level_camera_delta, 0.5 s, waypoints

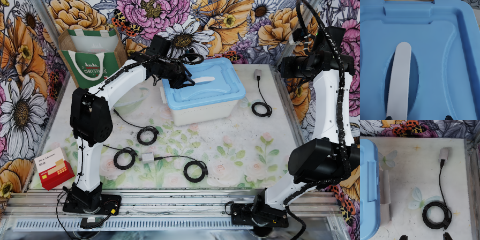R 381 522 576, -7 68 73, 100 1 8, 28. L 56 622 608, 79 57 20, 24 0 -97, 44. Camera 844, 2 83 55, 100 -2 0

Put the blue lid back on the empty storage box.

R500501500501499500501 L488472498506500496501
